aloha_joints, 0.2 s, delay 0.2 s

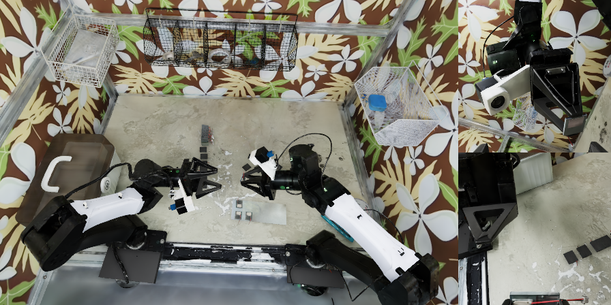R joints 35 52 40 -20 -42 -9, 160 -48 242, 11 91 -39, 95 -21 -23, 28. L joints -36 59 13 64 53 63, 137 42 277, 0 -99 17, -24 -17 -96, 65. Camera -169 -16 926, 52 3 -85, 9 -100 2
[-0.622, 1.028, 0.230, 1.108, 0.924, 1.092, 0.71, 0.616, 0.908, 0.702, -0.344, -0.733, -0.157, 0.31]

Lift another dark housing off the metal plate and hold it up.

[-0.620, 1.030, 0.226, 1.101, 0.923, 1.076, 0.71, 0.742, 0.917, 0.661, 0.006, -0.784, 0.072, 0.16]
